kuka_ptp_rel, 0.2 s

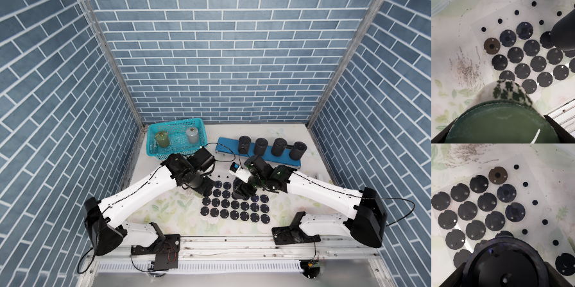R joints 46 67 47 -37 -4 -8, 197 -80 137, 30 43 -85, 82 -57 -1, 69. L joints -52 75 73 -70 -5 -16, 181 100 201, 25 -17 -95, -58 -82 -1, 78. Camera -154 53 883, 63 -3 -78, -6 -100 -1

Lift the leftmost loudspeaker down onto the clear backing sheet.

R: PTP_REL {A1 0.60, A2 -0.60, A3 -2.26, A4 1.88, A5 0.26, A6 0.68}
R: GRIP(57.7)
L: GRIP(66.3)
